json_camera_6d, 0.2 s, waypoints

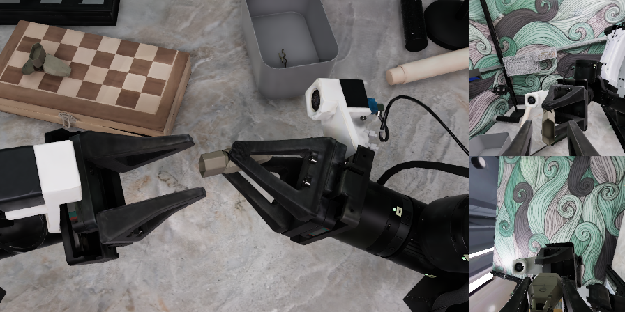R 4 4 374, -91 -39 -14, -27 32 91, 31. L -40 11 355, 96 -28 -8, 25 94 -21, 36. Camera 630, 2 -44 -90
{"right": {"position": [0.004, 0.004, 0.374], "rotation": [0.308, -0.866, 0.393, -0.270, 0.317, 0.909], "gripper": 0.031}, "left": {"position": [-0.040, 0.011, 0.355], "rotation": [-0.137, -0.181, -0.974, 0.254, 0.944, -0.211], "gripper": 0.036}}

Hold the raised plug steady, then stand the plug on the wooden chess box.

{"right": {"position": [0.005, 0.002, 0.375], "rotation": [0.316, -0.863, 0.394, -0.271, 0.316, 0.909], "gripper": 0.021}, "left": {"position": [-0.029, 0.008, 0.364], "rotation": [-0.111, -0.215, -0.970, 0.259, 0.936, -0.237], "gripper": 0.036}}
